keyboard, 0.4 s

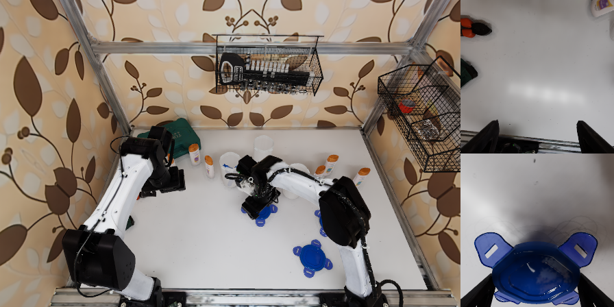R 101 844 421, 1 100 -2, 71 0 70, 87. L -203 693 409, 2 99 14, 98 -4 18, 80. Camera 887, -1 78 63, 100 1 0

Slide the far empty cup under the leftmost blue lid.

R> d26 r26 s12 i1 e14 x5 L> d49 w16 i15 e4 l2 x1
